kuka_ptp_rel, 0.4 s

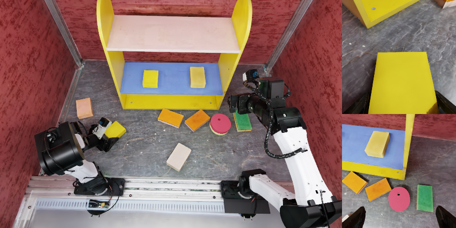R joints 10 55 65 -50 -3 0, 279 -248 291, 74 16 -65, 21 -98 -1, 90. L joints 32 84 14 6 50 59, 246 303 18, 62 -51 -59, -64 -77 -1, 79. Camera -191 22 923, 53 -1 -85, 2 -100 2

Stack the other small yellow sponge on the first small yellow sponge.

R: GRIP(91.1)
L: PTP_REL {A1 -0.07, A2 -1.40, A3 0.41, A4 -1.75, A5 0.00, A6 -0.08}
L: GRIP(52.7)
